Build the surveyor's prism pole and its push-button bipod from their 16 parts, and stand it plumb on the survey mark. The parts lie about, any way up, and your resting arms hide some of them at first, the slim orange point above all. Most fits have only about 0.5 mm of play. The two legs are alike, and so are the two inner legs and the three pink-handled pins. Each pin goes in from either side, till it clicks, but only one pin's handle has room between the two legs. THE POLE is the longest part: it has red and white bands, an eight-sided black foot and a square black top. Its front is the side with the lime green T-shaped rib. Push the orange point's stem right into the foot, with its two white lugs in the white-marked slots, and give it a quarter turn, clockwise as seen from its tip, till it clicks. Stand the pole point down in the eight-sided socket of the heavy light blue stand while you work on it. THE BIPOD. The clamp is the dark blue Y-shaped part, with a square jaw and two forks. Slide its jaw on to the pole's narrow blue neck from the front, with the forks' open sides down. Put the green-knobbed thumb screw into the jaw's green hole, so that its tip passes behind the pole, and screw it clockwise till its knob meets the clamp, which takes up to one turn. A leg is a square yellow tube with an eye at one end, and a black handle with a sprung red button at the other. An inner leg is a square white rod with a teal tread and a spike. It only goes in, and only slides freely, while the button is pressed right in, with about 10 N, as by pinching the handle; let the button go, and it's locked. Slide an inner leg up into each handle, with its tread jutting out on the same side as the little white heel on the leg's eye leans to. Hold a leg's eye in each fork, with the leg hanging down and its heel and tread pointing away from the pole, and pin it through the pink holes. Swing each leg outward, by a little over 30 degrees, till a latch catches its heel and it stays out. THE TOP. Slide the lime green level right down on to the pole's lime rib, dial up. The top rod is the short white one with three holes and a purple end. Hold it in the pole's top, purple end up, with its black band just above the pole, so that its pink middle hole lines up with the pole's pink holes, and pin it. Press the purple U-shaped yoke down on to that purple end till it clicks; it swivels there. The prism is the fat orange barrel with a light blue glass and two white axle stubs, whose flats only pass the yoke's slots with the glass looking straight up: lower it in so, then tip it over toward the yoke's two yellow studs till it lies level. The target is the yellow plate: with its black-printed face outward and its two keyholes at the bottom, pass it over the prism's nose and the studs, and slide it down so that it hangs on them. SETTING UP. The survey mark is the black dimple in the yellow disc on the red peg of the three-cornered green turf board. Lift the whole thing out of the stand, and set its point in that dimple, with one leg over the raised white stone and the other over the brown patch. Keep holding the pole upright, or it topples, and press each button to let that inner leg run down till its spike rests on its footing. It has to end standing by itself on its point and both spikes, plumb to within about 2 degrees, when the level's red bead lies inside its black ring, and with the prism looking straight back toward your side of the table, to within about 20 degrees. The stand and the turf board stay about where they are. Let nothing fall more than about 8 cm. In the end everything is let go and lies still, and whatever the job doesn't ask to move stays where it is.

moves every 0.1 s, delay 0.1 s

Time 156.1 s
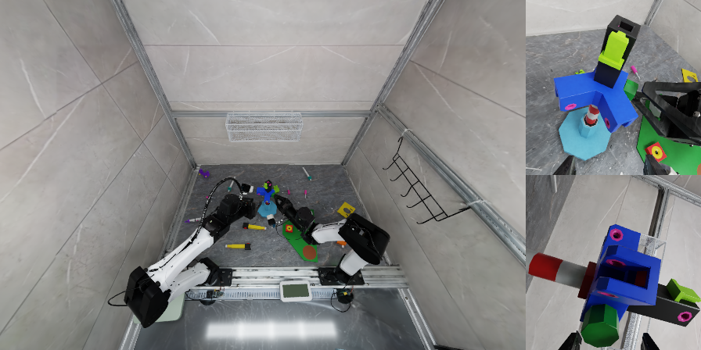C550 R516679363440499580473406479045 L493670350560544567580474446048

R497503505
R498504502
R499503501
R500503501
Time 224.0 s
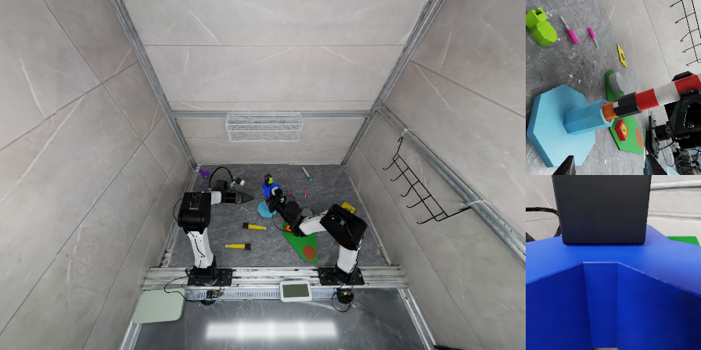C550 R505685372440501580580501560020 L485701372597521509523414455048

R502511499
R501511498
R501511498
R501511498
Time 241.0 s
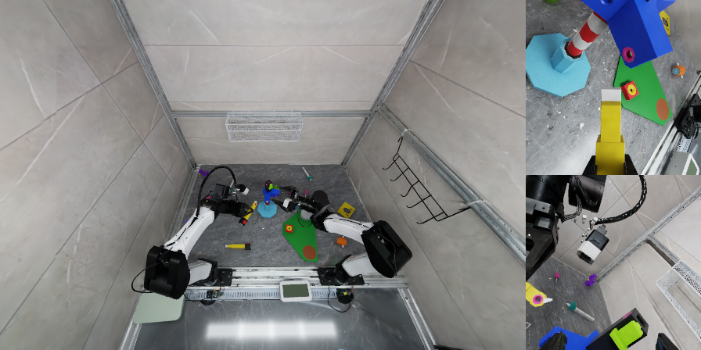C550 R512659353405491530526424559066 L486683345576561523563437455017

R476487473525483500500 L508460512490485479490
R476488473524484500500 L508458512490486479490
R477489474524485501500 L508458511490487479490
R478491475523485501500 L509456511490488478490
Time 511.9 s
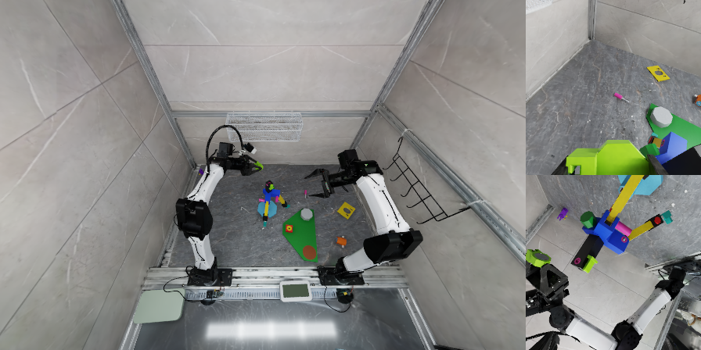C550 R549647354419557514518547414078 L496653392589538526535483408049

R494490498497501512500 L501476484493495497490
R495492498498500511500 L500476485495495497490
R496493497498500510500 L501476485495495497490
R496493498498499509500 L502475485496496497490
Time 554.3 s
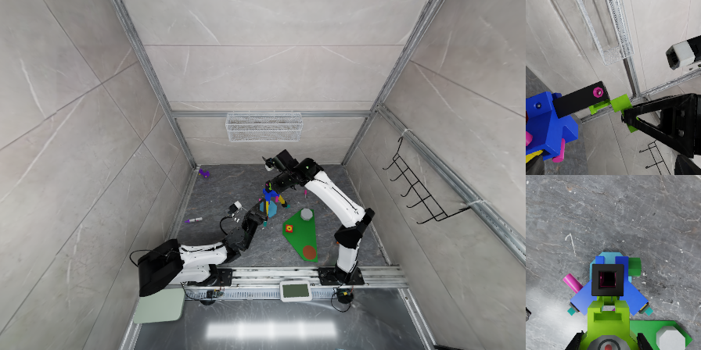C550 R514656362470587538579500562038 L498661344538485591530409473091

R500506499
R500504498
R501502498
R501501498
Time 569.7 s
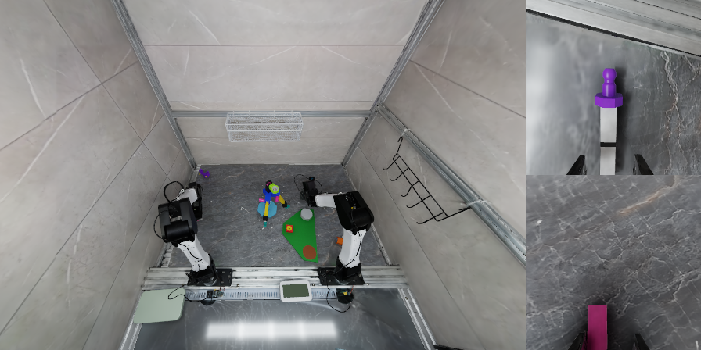C550 R574726398515574566598499479034 L401722352470595493475499597033

R495496516504498501500 L498514498
R495496516505498502500 L499514498
R495495515504497501500 L499512498
R495495512503497501500 L500510498
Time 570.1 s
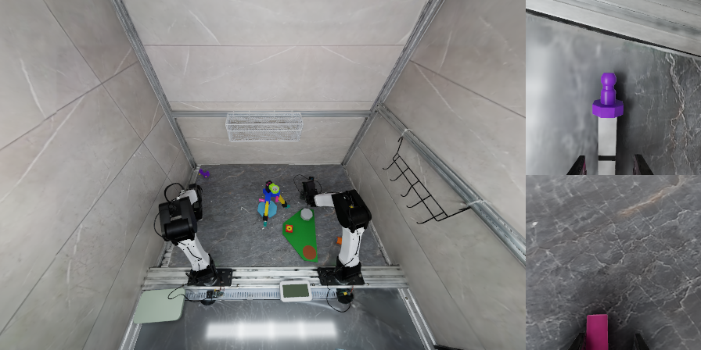C550 R574728400515573567598499479034 L400725352470595493475499597033

R495495509502497501500 L500507499
R495495508502497501500 L501506498
R495495507502497501500 L501506497
R495495507502498501500 L501506497
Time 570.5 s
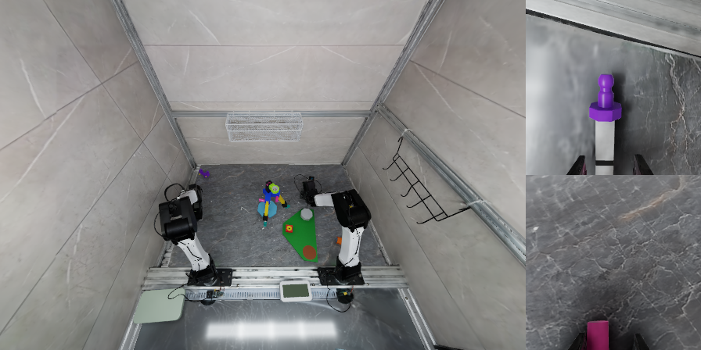C550 R574728401514572568598500479034 L400726352470595494475498597033

R495495507 L501505498
R496495506 L500503499
R498496503
R499497501
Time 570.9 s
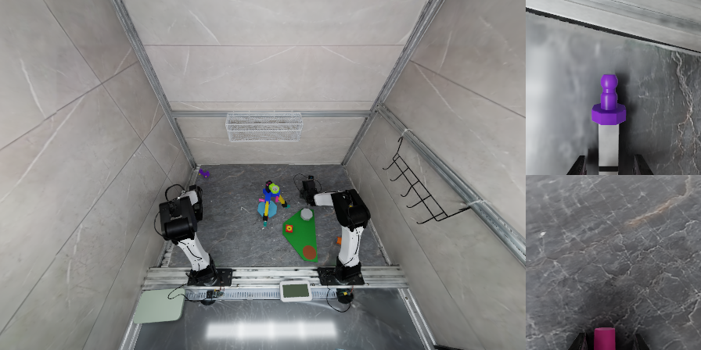C550 R573727402513572568598501481034 L400727352470595494477499597033

R499498501
R499498501
R499498501
R499498501
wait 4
R501499500500500500466 L501500500500500500467
R501499500500500500466 L501500500500500500467
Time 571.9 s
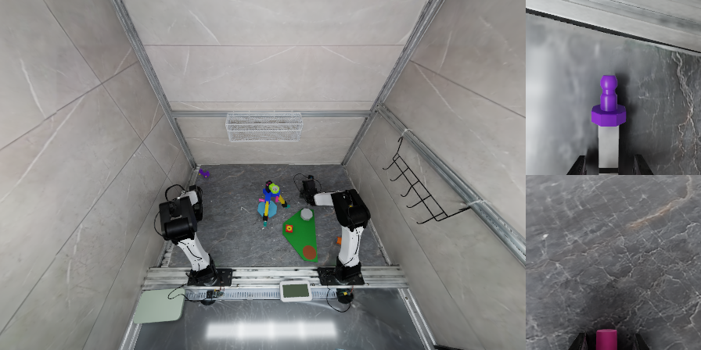C550 R573727403513572569598501481024 L400727352470595494477499597023

R500499500500500500486 L501500500500500500487
R500499500500500500488 L500500500500500500490
R500499500500500500488 L500500500500500500490
R500499500500500500488 L500500500500500500490
R500495499 L500491500
R500491499 L500483501
R500480498 L501469501501501500490
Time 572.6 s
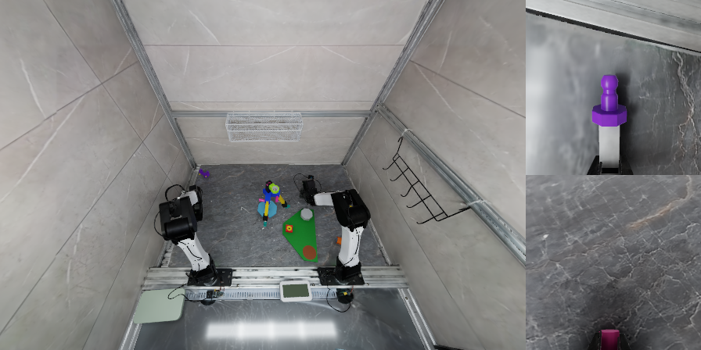C550 R573727403513572569598501481013 L400727351470595493477500597011

R499468496499499500490 L502455503
R496465491499495500490 L508445508507504501490
R493467485499492500490 L515443511511507502490
R492478481498491499490 L519451509511509502490
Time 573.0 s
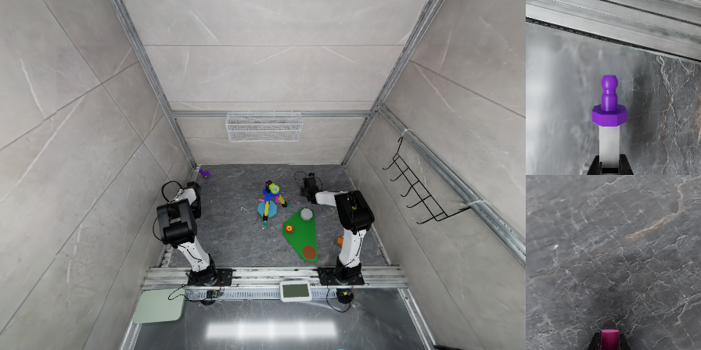C550 R572719403512571570598502482013 L401718352470595496477497597011

R488493468495486498490 L522456510510511501490
R483503456492481498490 L521460510510511501490
R484507461492483498490 L514470508508508500490
R481504461494481499490 L509477507506505501490
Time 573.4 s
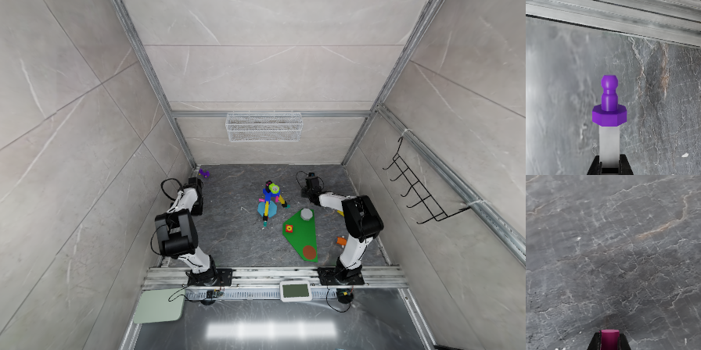C550 R570714396504572570600501493013 L406707354469595507486489598011

R479502460495479499490 L504484506504503501490
R483504464496482499490 L503487506503502501490
R480501464497480499490 L502487506504502501490
R478501461497478499490 L502487507504502501490
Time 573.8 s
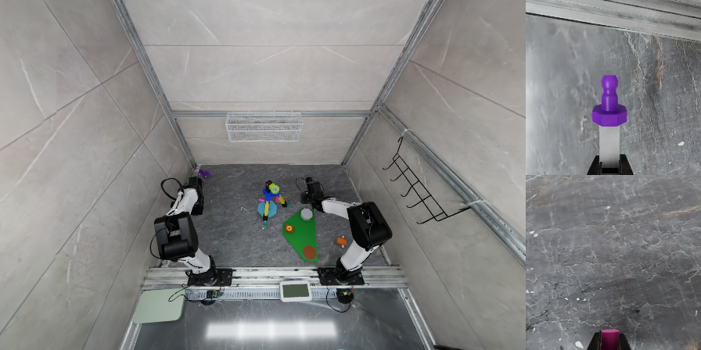C550 R565714386492574567599500511013 L408705354469595508488488599011

R482503465497482499490 L501487507504502501490
R480501463497480500490 L501490505504501501490
R479502459497478500490 L500494503
R483505463496482499490
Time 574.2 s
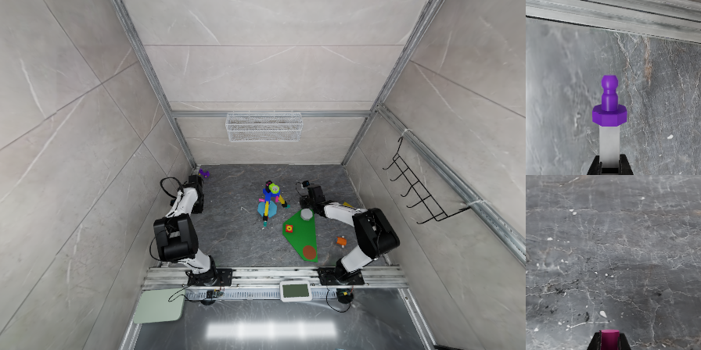C550 R560712377481574565596500529013 L408702355469594512490484598011

R481505459496480499490
R479506457497478499490
R484508460496481499490
R482507458496480500490
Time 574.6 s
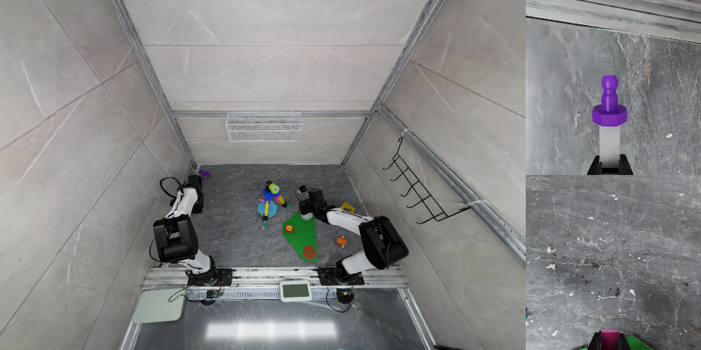C550 R554711368470574560589499546013 L408702355469594512490484598011

R481506456497478500490
R484508460497481500490
R482508457497480500490
R481508455497478500490
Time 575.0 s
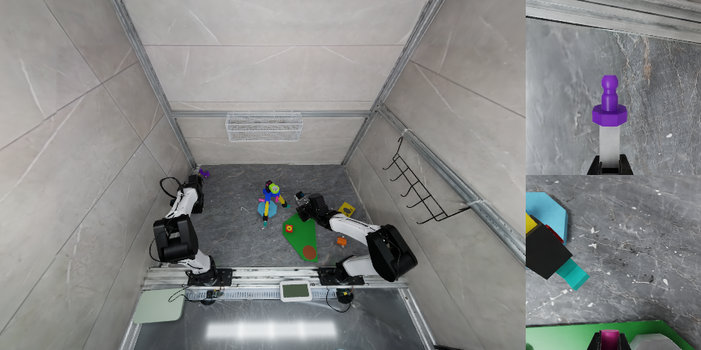C550 R549710360460573555580499560013 L408702355469594512490484598011

R484509460496481500490
R480509458496480500490
R476510458497479500490
R480512460496482500490
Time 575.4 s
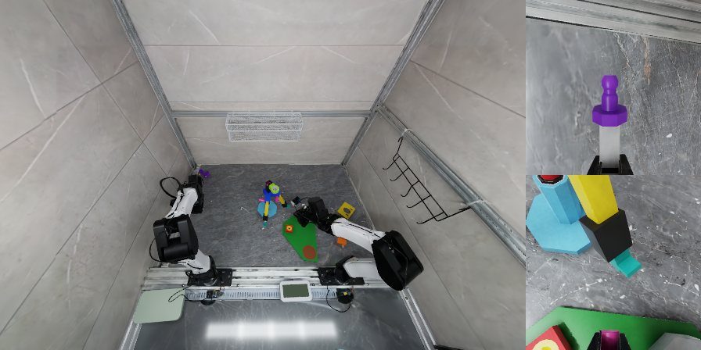C550 R542710351450572548568498573013 L408702355469594512490484598011

R477512461496481500490
R474512463496481500490
R475512465496482500490
R473513463496481500490
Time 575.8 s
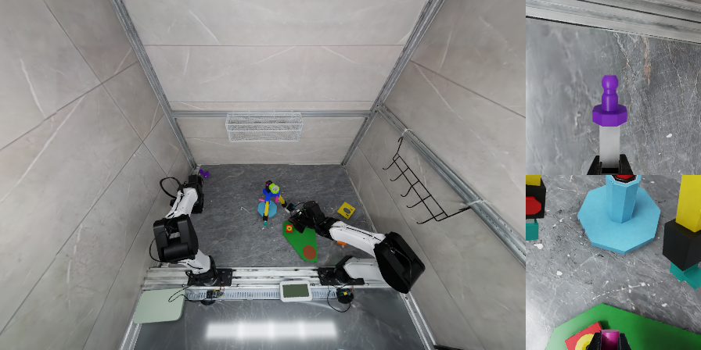C550 R534710342442572538554498584013 L408702355469594512490484598011

R472514464496480499490
R473513467497482500490
R471511468497481500490
R468507470499481501490
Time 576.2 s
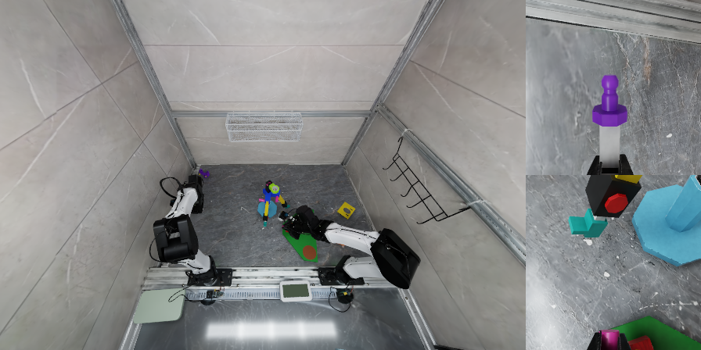C550 R527713334438573528540499591013 L408702355469594512490484598011

R470505473499482502490
R467502472499481503490
R466501472499481503490
R469501474499482503490
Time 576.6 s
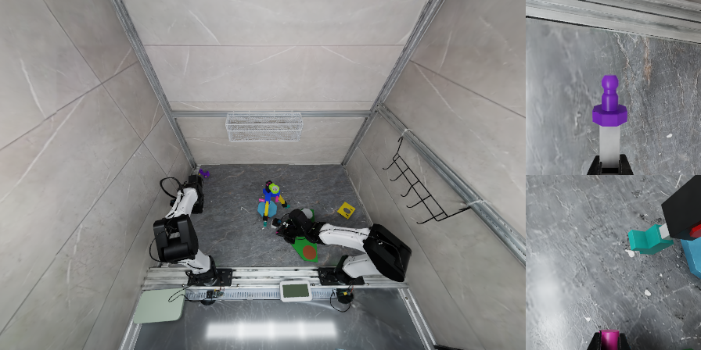C550 R518715327434574517525500597013 L408702355469594512490484598011

R472504474499483503490
R477507478499485502490
R479509478499486502490
R485506483498489502490
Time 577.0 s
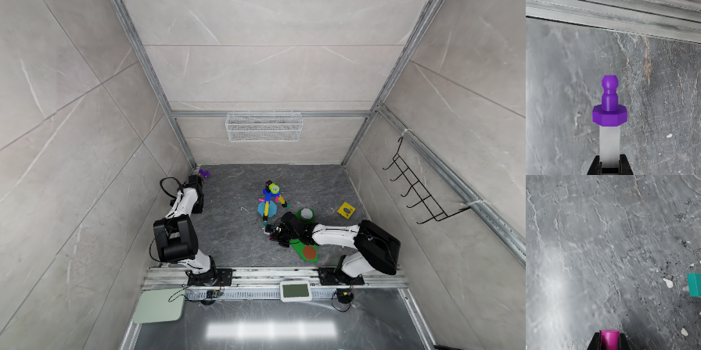C550 R508717320432573506508499600013 L408702355469594512490484598011

R490507488498492502490
R493508491498494502490
R494511491498495501490
R495512490498495501490
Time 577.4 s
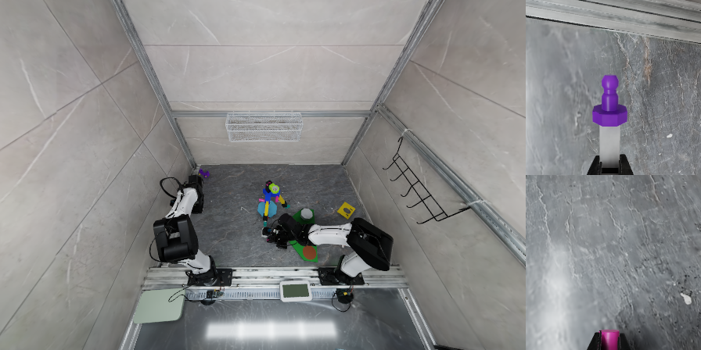C550 R506719319431573504505499600013 L408702355469594512490484598011

R496511490498495501490
R498511490498495501490
R500512490498496501490
R501513489497496500490
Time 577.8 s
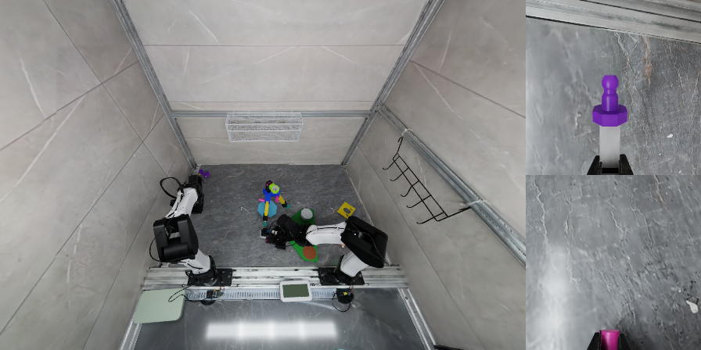C550 R504721319430572504503498600013 L408702355469594512490484598011

R503512488497496500490
R505512487496496499490
R505510487496496499490
R506510487496497498490
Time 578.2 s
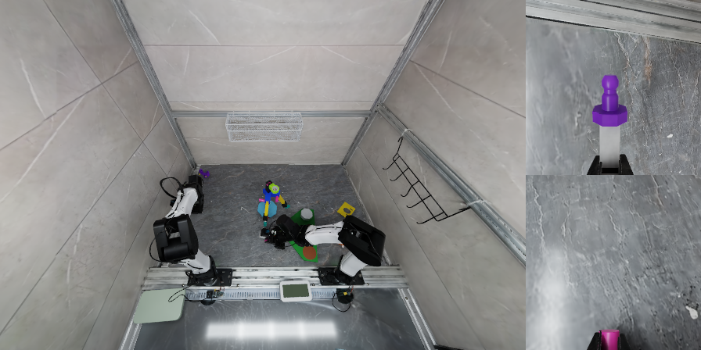C550 R504721319429571504503498600013 L408702355469594512490484598011

R506511487496497498490
R506511487496497498490
R505510489496497498490
R503506493498498499490
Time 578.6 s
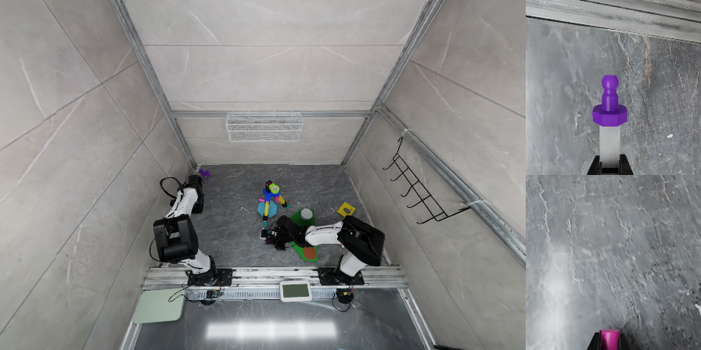C550 R505723317430572501501500600013 L408702355469594512490484598011

R501502496
R501501498
hold
hold
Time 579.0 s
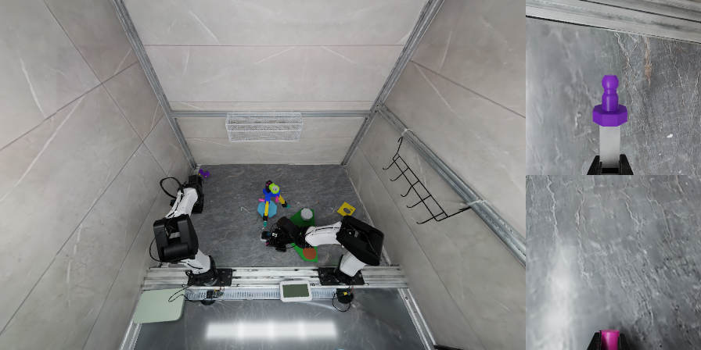C550 R505724316431572499500501600013 L408702355469594512490484598012

hold
R500501500
R501504500
R501507500
R500509500
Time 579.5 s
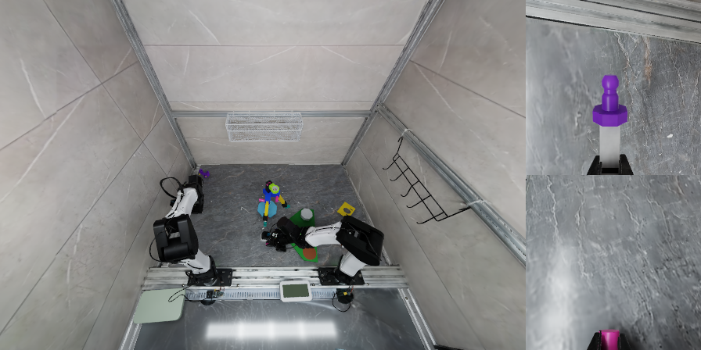C550 R505724316430572500500501600013 L408702355469594512490484598012

R500509501
R499507502
R499504502
R499502501
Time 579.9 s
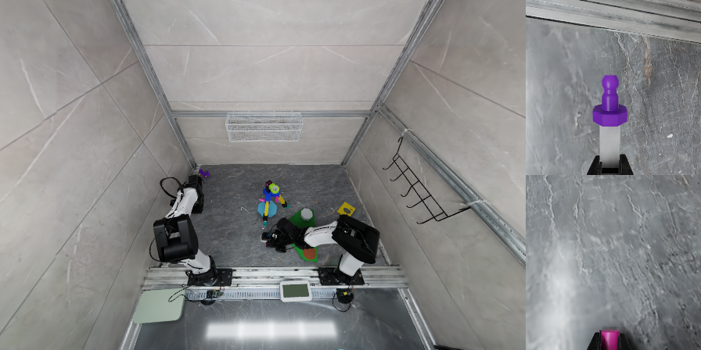C550 R505727316430571499500501600013 L408702355469594512490484598012

R500502501
R501502501
R501502501
R501502501
R501502500
R501502500
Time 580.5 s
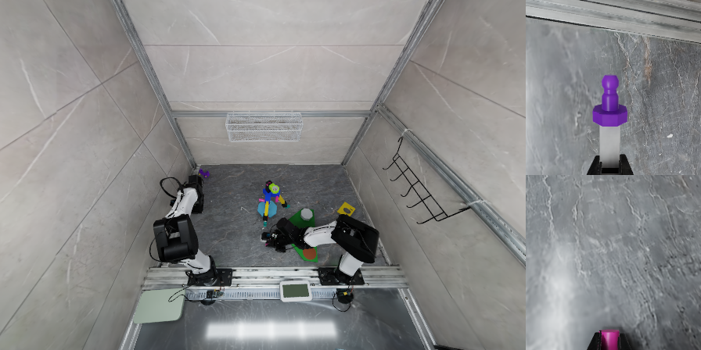C550 R505727316430571500500500600013 L408702355469594512490484598012

R501502500
R501502500
R501502500
R501502500
R502502500
R502502500
R502502500
R502502500
R502502500
R502502500
R501502500
R500500500500500500490
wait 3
R501499500
R501497500
R501497500500500500540
R501497499500500500540
R501497500500500500532
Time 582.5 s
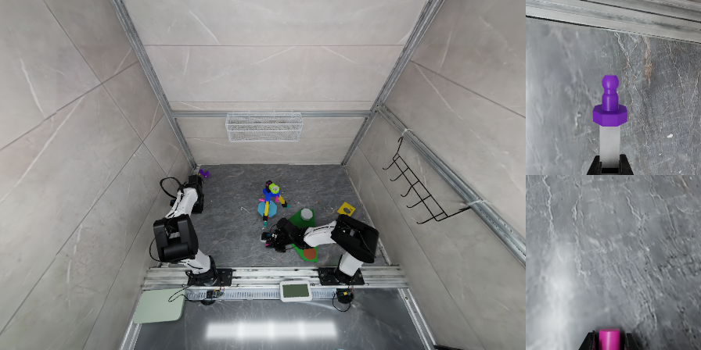C550 R505727316430572499500501600050 L408702355469594512490484598012

R499495501
R498494501
R498494501
R498494501
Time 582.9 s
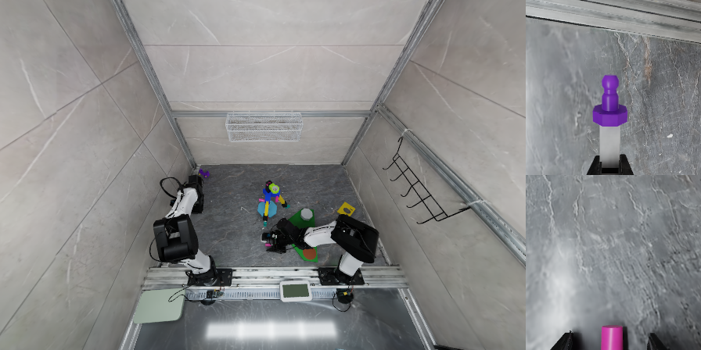C550 R506727316431572499500501600054 L408702355469594512490484598012

R498494502
R499493501 L503499501501503499490
R500492502 L507497503502505499490
R503489502 L514494506505511498490
R505488502 L521490510508517497490
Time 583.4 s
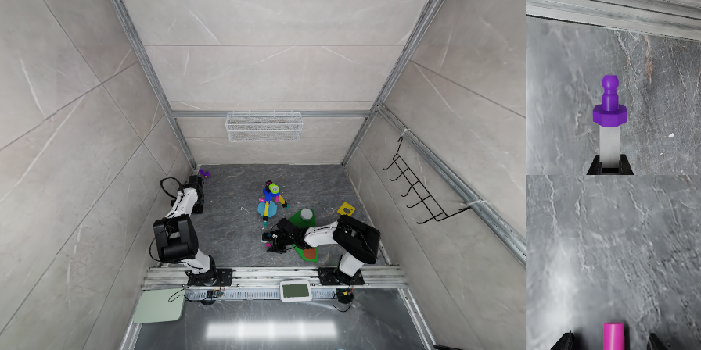C550 R506726315431572499500501600054 L409703355470595512492485599012

R511484502 L526484513511522497490
R516483502 L528480516513524497490
R522477506502498502500 L529479517514526497490
R524472509503496502500 L529481517514526497490
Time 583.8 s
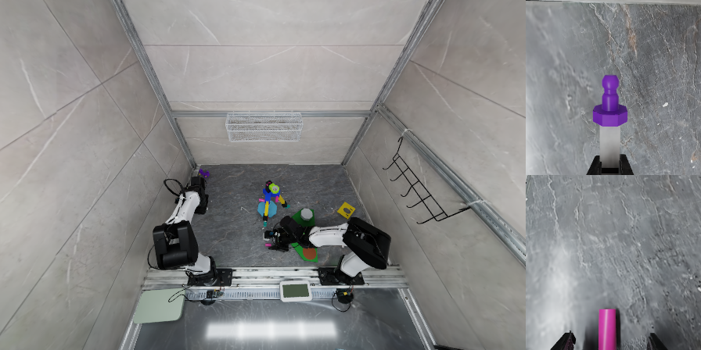C550 R510720317430571502501499600054 L417700357477594525512477597012

R518480505502495501500 L521484514511520498490
R516481507503493502506 L519484514511518499490
R515478512505492503506 L518484515512517500490
R515470519507492505500 L520483514512518500490
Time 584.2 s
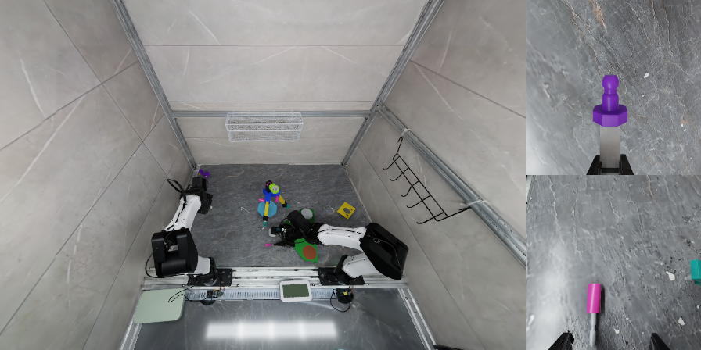C550 R516715320429571503500495600058 L422699359484593534526471592012

R512461524510492507500 L520481514513518500490
R511460522511490507500 L520480516514518500490
R513463521511490506500 L520481515514518501490
R514464521511490506500 L521480516515519501490
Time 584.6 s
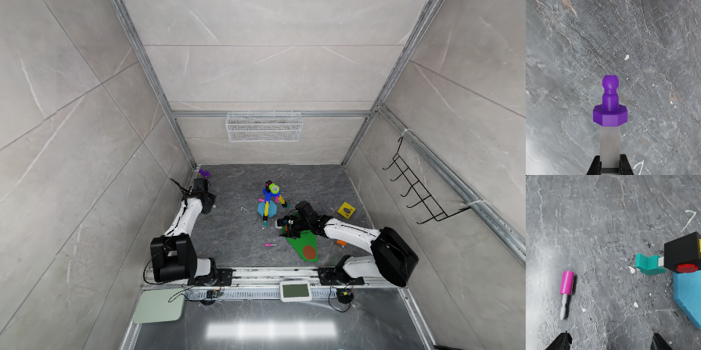C550 R523704331426567508497484599059 L428697361491590543541464584012

R514463520512490506500 L521479516515519501490
R513462520512490507500 L520478517516519501490
R513461520513491507500 L520477517516519502490
R514461520513491507500 L521477517517519502490
